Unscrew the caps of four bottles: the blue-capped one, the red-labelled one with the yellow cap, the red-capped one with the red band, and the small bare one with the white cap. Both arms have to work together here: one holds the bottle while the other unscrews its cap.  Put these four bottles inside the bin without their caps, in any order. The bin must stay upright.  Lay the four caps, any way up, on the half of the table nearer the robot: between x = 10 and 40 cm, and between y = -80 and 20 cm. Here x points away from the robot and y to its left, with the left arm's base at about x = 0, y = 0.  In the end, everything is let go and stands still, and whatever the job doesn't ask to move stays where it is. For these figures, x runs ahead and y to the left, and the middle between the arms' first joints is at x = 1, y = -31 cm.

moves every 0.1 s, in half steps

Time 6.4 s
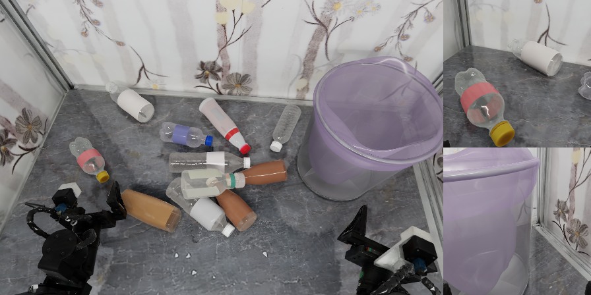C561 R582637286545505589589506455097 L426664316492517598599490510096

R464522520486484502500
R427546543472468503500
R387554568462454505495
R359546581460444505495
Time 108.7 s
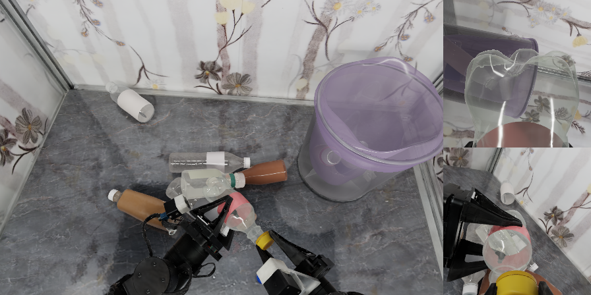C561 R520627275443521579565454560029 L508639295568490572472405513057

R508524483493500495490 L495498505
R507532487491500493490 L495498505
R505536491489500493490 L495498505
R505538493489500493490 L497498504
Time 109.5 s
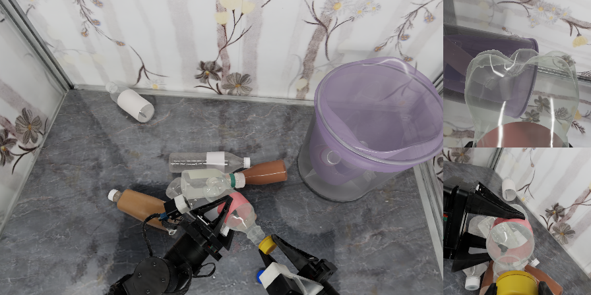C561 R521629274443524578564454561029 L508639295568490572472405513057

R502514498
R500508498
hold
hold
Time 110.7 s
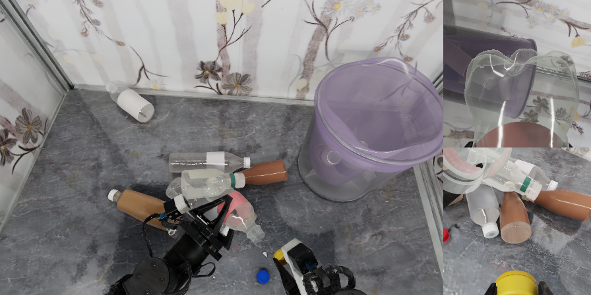C561 R532653272462557573588499547029 L508639295568489572472405513057

R549646508414560524490
R541628521426558523490
R539614522443546515490
R534610518455536507490
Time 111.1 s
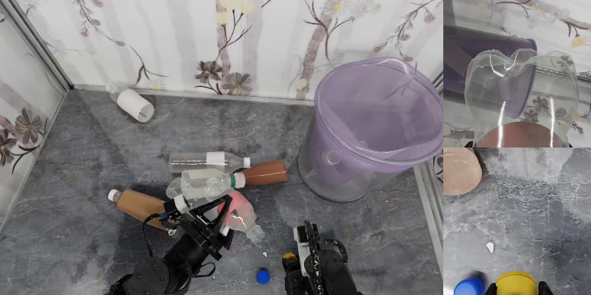C561 R541677273478582553598516515029 L508639295568489572472405513057

R521582506470520506490
R511566491480510502490
R505538487490502501490
R501522494494500501490
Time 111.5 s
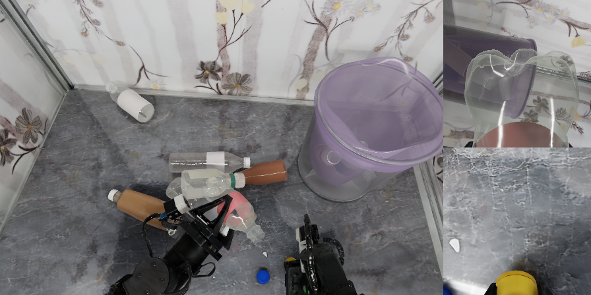C561 R544687272482587545598518506029 L508639295568489572472405513057

R500510500496500500518
R500508500496500500518
R500506498496498500517
R500508498
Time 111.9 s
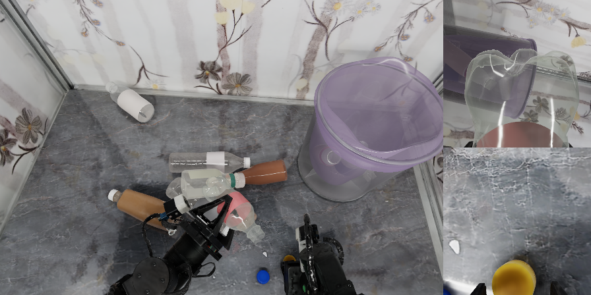C561 R543687272481587545598518506046 L508639295568489572472405513057

R502506498
hold
R502482486489510505500
R500464470479520511500
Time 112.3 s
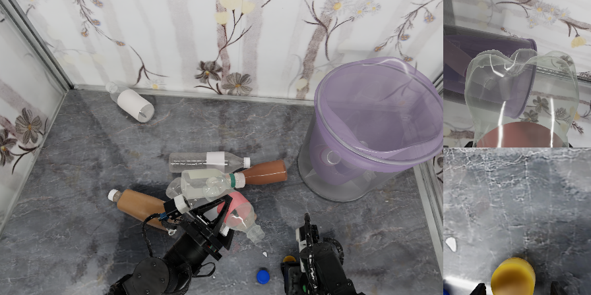C561 R544688271481589542598519503046 L508639295568489572472405513057

R488408483492538535506
R476360501511550555506
R478342501522562570511
R485348496525568576509
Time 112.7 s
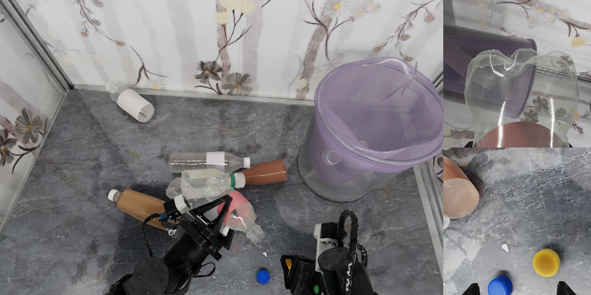C561 R541667272470577556588545484058 L508639295568489572472405513057

R497346492530570585513
R505340493537574590509
R517324504548578601509
R522312517557584608505
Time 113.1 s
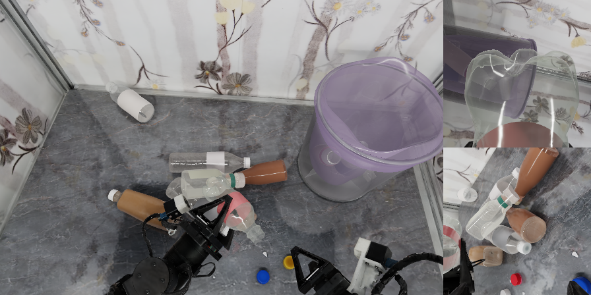C561 R540641271464546581551582476072 L508639295568489572472405513057

R458354503539548594500
R393396483525510578500
R405460495509500543500
R448502520500510520500
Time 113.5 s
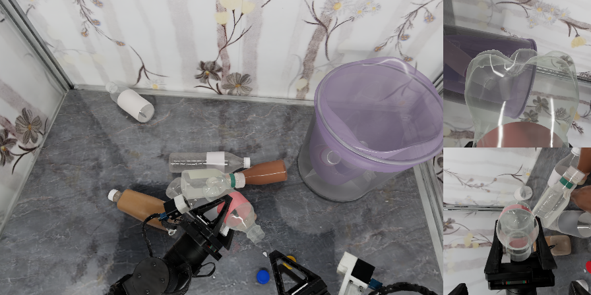C561 R524630268455526586523596483073 L508639295568489572472405513057

R496504531501518510500
R506492519505514509500
R511478509507510511500
R511476507507508509500
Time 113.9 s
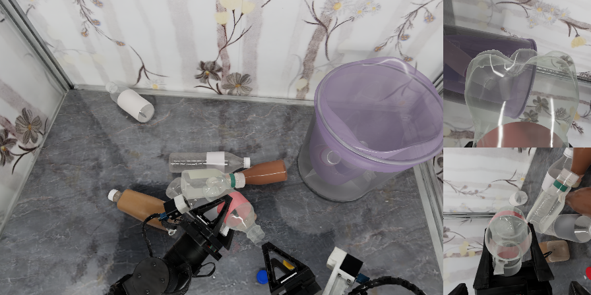C561 R522633271459528587522595480073 L508639295568489572472405513057

R511482505507508507500
R511482505507508505500
R508484503507506505500
R506490501
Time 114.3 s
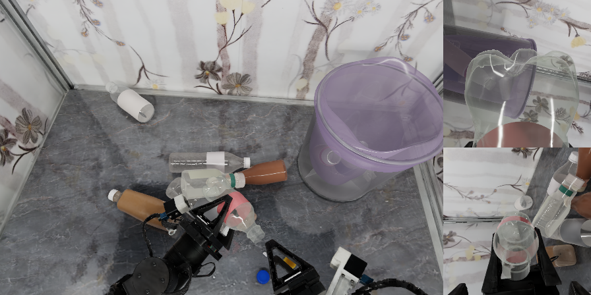C561 R523630271461524589519597482073 L508638295568489572472405513057

hold
hold
R498504498
R498504498
R498504498
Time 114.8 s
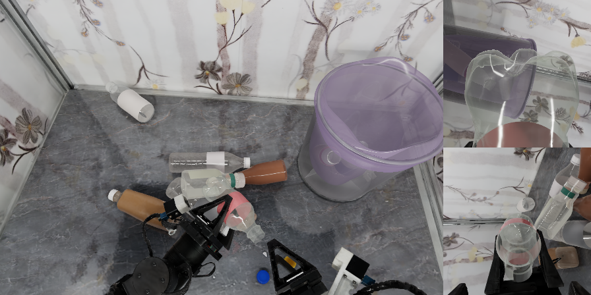C561 R524630271461523589518597483073 L508638295568489572472405513057

hold
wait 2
R479508527
R460514555
R455514558
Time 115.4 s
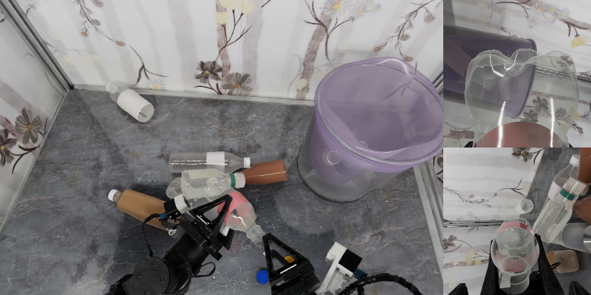C561 R521635276463527589520596480073 L508638295568489572472405513057

R457500547
R473464523509494509500
R482450514511496511500
R487460510507496507460
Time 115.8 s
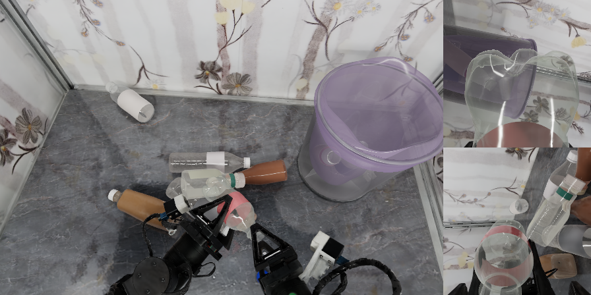C561 R518636279463526589520596480063 L508639295568489573472405513057

R491472507504496503460
R491476507504496502460
R493482505502496502467
R494490503502498500476
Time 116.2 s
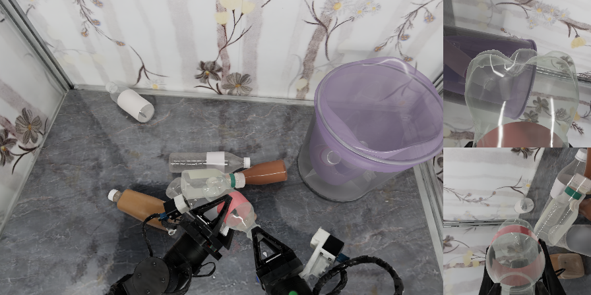C561 R518634280462525589519596482024 L508639295568489573472405512057

R494492503500498500477
R496492502500498500477
R496494500
R498496500
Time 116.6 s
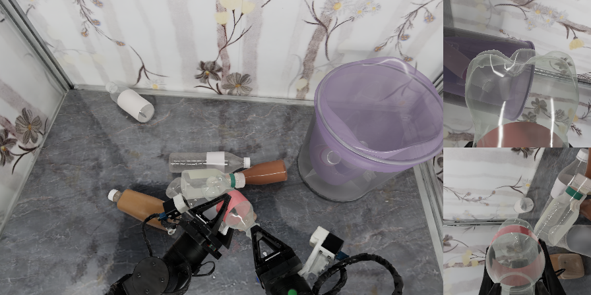C561 R517633280461525589520596481024 L507638295567489573471405512057

R498496498
R498496500
R500496500
R500496500
R500496500
hold
R500496500
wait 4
L500504498500500502527
L500504498500500502527
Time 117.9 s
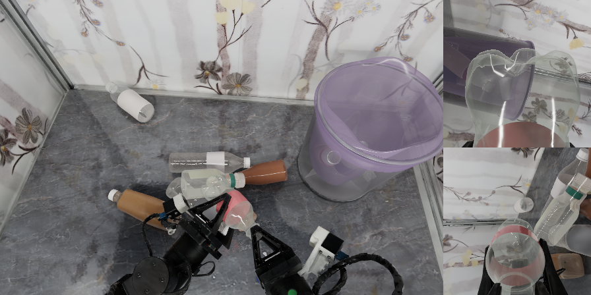C561 R517633280461525589520596482024 L508638295567489573471405512071

L500502500500500502522
R502504500
R504508500
R504508500
